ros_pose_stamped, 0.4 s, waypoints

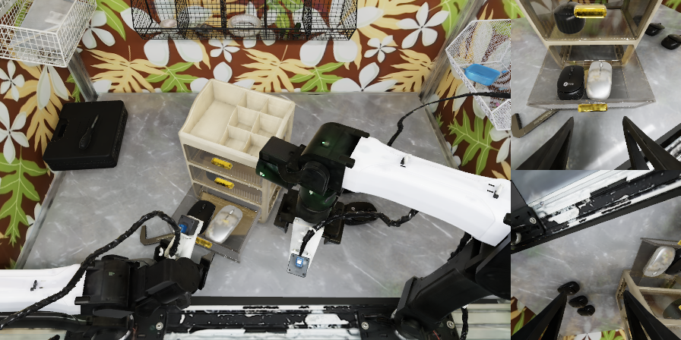R 134 -85 174, 0 -1 -100, 32 95 -1, 73. L 139 141 81, 73 -35 -59, -43 -90 0, 67. Camera -149 17 761, 60 0 -80, 0 -100 0
right_pose: {position: {x: 0.1342, y: -0.0851, z: 0.1745}, orientation: {x: 0.162, y: 0.987, z: -0.006, w: 0.003}}
right_gripper: {position: 0.0731}
left_pose: {position: {x: 0.1386, y: 0.1411, z: 0.0805}, orientation: {x: 0.870, y: -0.199, z: 0.440, w: 0.101}}
left_gripper: {position: 0.0670}

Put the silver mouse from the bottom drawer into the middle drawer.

right_pose: {position: {x: 0.2050, y: 0.0665, z: 0.1414}, orientation: {x: 0.261, y: 0.963, z: 0.057, w: 0.033}}
right_gripper: {position: 0.0693}
left_pose: {position: {x: 0.1750, y: 0.2401, z: 0.1268}, orientation: {x: 0.923, y: -0.095, z: 0.373, w: 0.013}}
left_gripper: {position: 0.0683}
